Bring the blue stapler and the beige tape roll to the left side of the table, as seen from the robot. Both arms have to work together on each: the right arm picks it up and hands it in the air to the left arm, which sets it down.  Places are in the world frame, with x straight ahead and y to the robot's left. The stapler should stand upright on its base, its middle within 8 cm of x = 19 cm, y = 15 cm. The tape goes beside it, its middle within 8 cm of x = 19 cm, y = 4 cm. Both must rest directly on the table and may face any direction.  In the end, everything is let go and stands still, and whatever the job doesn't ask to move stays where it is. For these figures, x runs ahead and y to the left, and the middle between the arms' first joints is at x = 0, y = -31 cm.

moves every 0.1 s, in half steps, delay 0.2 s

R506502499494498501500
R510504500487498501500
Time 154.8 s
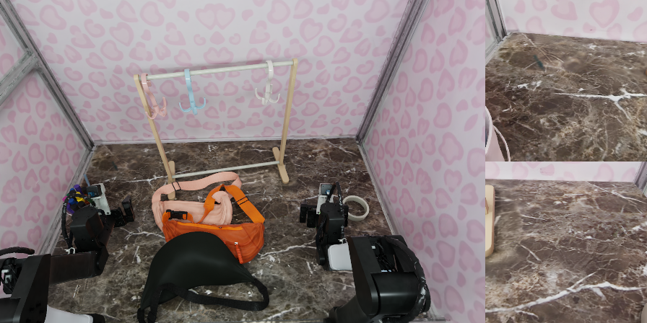C550 R563699374515540590599490488098 L395690373486532594599497516097

R518504500477496503490
R527494506471494504490
R534492505462490504486
R533506497452486504491
R534522487441484505486
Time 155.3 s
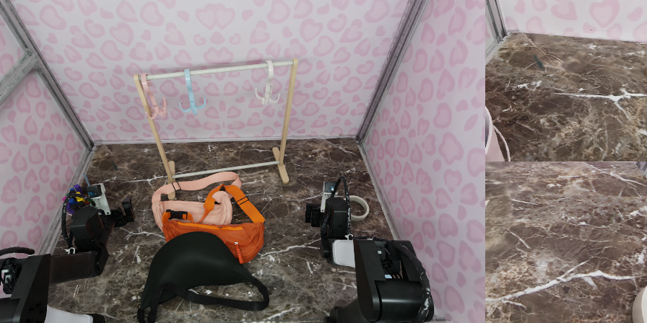C550 R569700375515552584599490489085 L395690373486532594599497516097

R533530481435482508490
R534534477428480509484
R533542470424480510489
R531546462420478511484
R532542458420478511490
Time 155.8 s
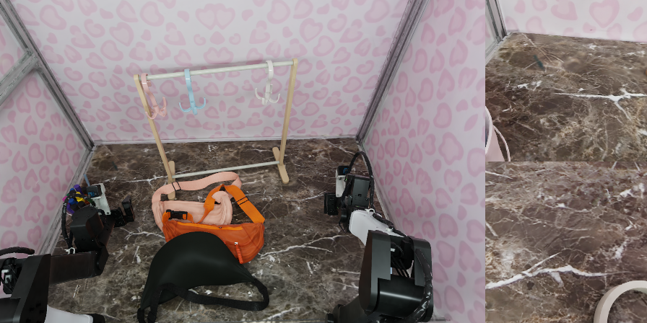C550 R579700377509577563600491497062 L395690373486532594599497516097

R526536457428480513488
R521530453434482512492
R508522453446486511493
R503516458457488509500
R498510465470490506500
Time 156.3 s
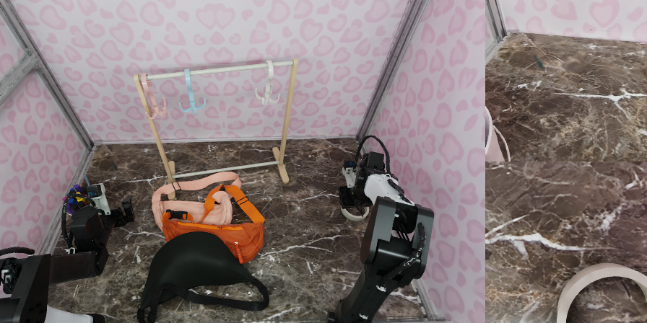C550 R588705376500596529600498508043 L395690373486532594599497516097

R496506471481494504500
R497502477487496503500
R500500484491498502500
R501500488492498500500
R502498492494498501500
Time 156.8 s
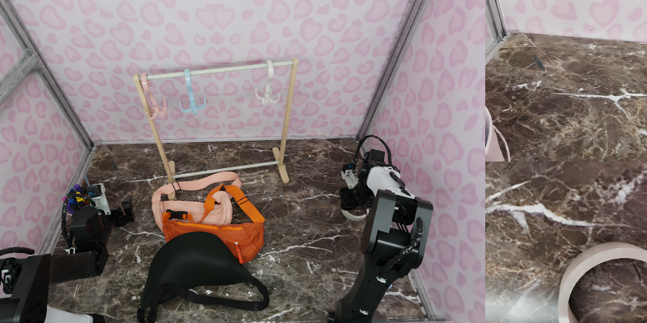C550 R587706373497598521599501510043 L395690373486532594599497516097

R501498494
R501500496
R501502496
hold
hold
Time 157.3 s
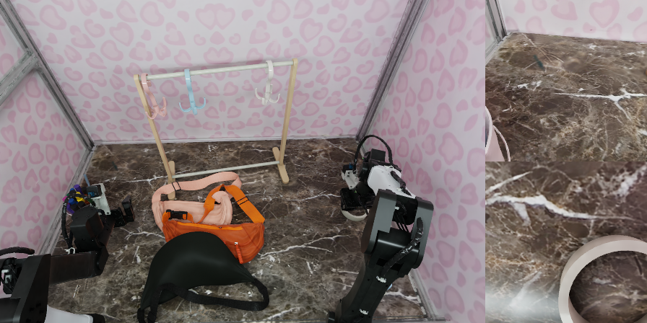C550 R587706372497598518599501511043 L395690373486532594599497516097

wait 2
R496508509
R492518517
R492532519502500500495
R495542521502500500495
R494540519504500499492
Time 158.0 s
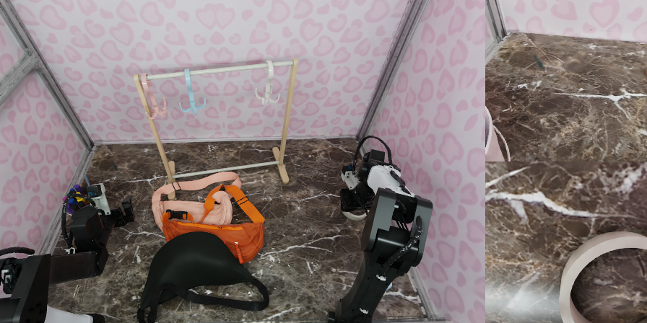C550 R588708372497599517599502511041 L395690373486532594599497516097

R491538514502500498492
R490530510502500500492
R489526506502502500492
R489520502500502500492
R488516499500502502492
